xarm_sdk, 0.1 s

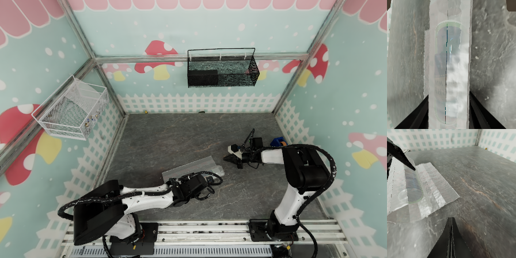R 339 -141 40, 16 89 -42, 98 -19 -2, 0. L 213 44 39, 59 -22 -78, -80 -32 -51, 57. Camera -58 45 796, 63 0 -77, -1 -100 0
right.set_servo_cartesian([339.2, -141.2, 40.4, -177.8, -64.9, 77.2])
right.set_gripper_position(0)
left.set_servo_cartesian([213.1, 43.5, 39.4, -146.6, -21.3, -81.8])
left.set_gripper_position(519)

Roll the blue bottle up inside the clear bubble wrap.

right.set_servo_cartesian([339.2, -141.0, 40.6, -177.8, -65.0, 77.3])
left.set_servo_cartesian([208.5, 48.7, 32.9, -152.9, -20.2, -80.0])
left.set_gripper_position(386)
